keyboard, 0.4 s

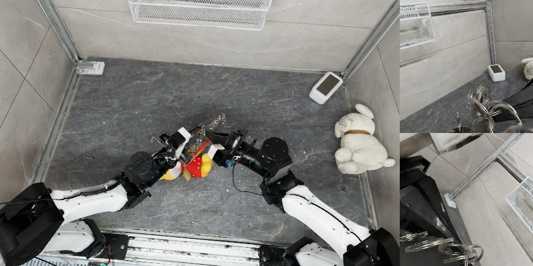R 36 653 332, -84 1 54, 38 -70 60, 1. L -4 668 347, 71 -10 70, 70 20 -68, 2. Camera 924, 1 89 46, 100 -1 0

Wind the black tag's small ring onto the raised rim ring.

R> a4 r1 w1 k1 x1 L> d1 r1 x2
